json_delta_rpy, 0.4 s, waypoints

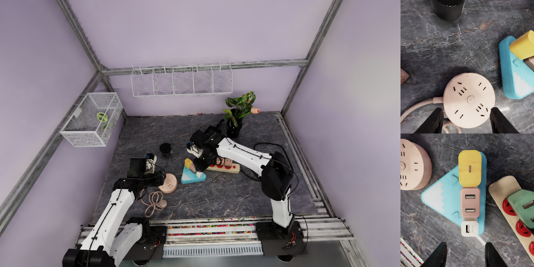R 275 40 119, 4 30 -95, 69 -70 -19, 43. L 239 249 105, 50 -26 -83, -10 -97 24, 50. Camera -111 26 876, 62 1 -78, -3 -100 -3

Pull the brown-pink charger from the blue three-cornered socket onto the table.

{"right": {"position": {"x": 0.0, "y": 0.0, "z": 0.9}, "rotation": {"roll": 0.1, "pitch": -0.1, "yaw": -0.1}, "grip": 0.47}, "left": {"position": {"x": 11.7, "y": -104.1, "z": 17.6}, "rotation": {"roll": -24.6, "pitch": 12.9, "yaw": -2.1}}}
